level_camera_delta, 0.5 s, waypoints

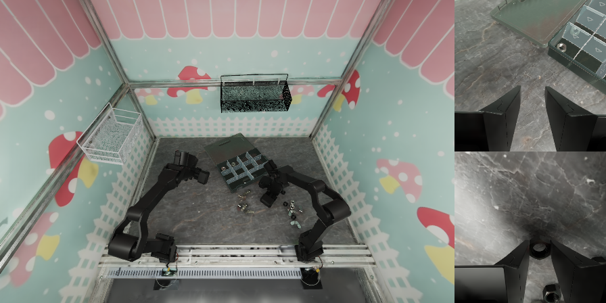R 240 868 397, -1 100 1, 65 -1 76, 17. L -160 739 483, 28 74 61, 91 -1 -41, 23. Camera 895, 0 77 64, 100 0 0

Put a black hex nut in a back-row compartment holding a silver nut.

R500463500500500500483 L500500500500500500501
